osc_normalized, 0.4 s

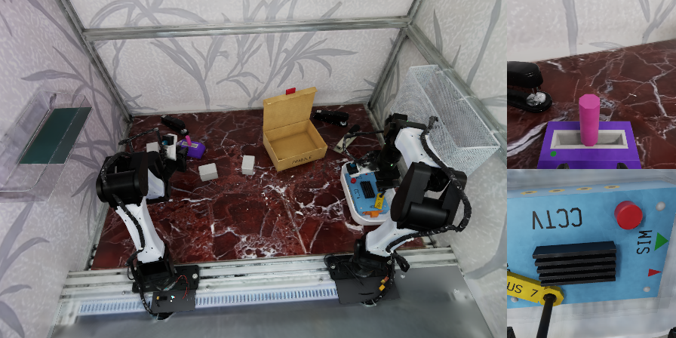R 260 -405 113, 5 -9 -99, 100 -4 5, 90. L 461 281 78, 92 -34 -22, -34 -94 1, 29. Camera -199 32 872, 57 -2 -82, -6 -100 -2

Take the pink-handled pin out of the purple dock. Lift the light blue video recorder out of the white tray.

[-0.009, -0.002, -0.011, 0.001, 0.002, -0.008, -0.94, -0.005, 0.002, -0.006, 0.002, 0.006, -0.004, 0.36]
